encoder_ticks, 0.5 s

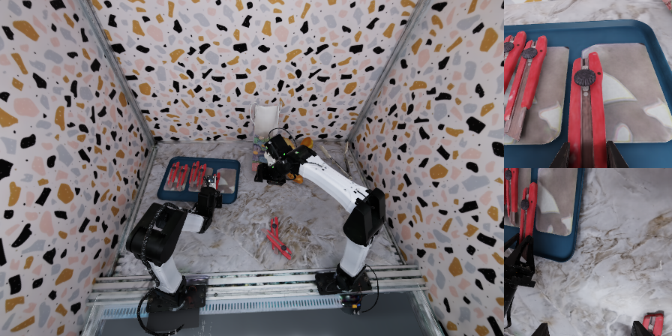R joints 33 107 101 -58 -11 38, 359 -31 191, 26 39 -88, 2 -92 -40, 60. L joints -22 102 34 37 -15 -5, 409 183 52, 86 -9 -50, -13 -99 -5, 28. Camera -113 73 882, 61 -8 -79, -9 -100 3
2424,3260,3192,1390,1927,2482,60,1796,3207,2433,2472,1882,1995,28

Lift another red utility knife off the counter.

2460,3039,2850,1528,1930,2437,60,1888,3277,2501,2535,1954,2026,0
